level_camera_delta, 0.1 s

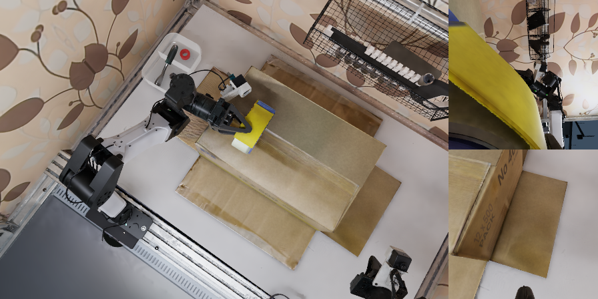R 354 838 -101, 22 71 67, 95 0 -32, 0. L 49 789 216, 87 0 -49, -4 -100 -7, 30. Camera 1065, -1 98 21, 100 1 0

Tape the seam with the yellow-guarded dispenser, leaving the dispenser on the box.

R500500500 L588464492513497490470
